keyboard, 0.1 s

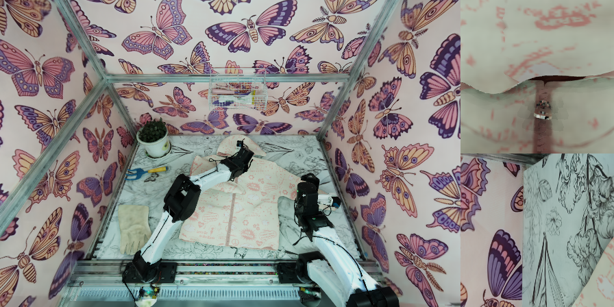R 333 732 405, 43 39 81, 2 90 -44, 94. L 41 838 610, 8 66 74, 99 2 -12, 34. Camera 909, 0 79 62, 100 0 0

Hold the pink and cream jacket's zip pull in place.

L> d1 f6 w9 x1
